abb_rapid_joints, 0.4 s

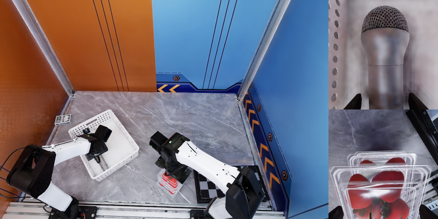R joints 49 82 68 -76 -1 85, 154 -127 134, 0 -1 -100, -58 -81 1, 93. L joints -19 92 45 -31 -28 -55, 299 283 29, 34 38 -86, 63 -77 -9, 58. Camera -141 -108 920, 64 3 -77, 3 -100 -1
T_ROB_R: MoveAbsJ [49.4,82.2,67.6,-76.3,-0.5,85.1], vmax, fine, tool0;
T_ROB_R: g_MoveTo 93.1;
T_ROB_L: MoveAbsJ [-19.1,91.8,45.5,-31.5,-28.3,-54.5], vmax, fine, tool0;
T_ROB_L: g_MoveTo 57.6;

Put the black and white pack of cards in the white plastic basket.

T_ROB_R: MoveAbsJ [49.3,82.4,69.4,-78.1,-0.5,85.1], vmax, fine, tool0;
T_ROB_R: g_MoveTo 93.8;
T_ROB_L: MoveAbsJ [-20.7,89.0,47.1,-36.5,-28.1,-56.3], vmax, fine, tool0;
